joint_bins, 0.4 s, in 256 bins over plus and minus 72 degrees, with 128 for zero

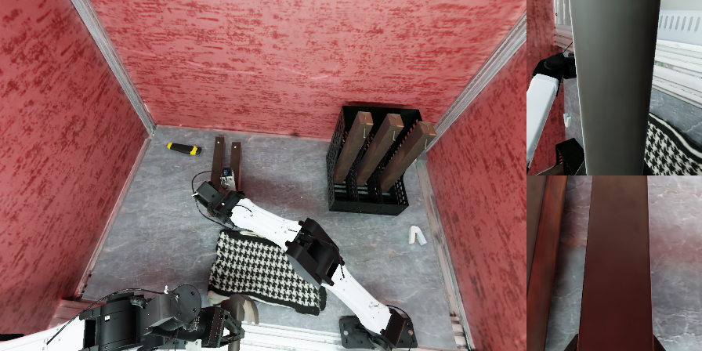R joints 55 146 125 -45 32 43, 407 114 50, 64 -3 -77, 5 -100 8, 36. L joints -75 39 41 -45 20 99, 2 70 211, -16 -76 -63, -2 64 -77, 28. Camera 6 5 853, 52 0 -85, -1 -100 -1

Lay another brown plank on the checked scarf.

126 73 69 157 110 97 0 128 128 128 128 128 128 0
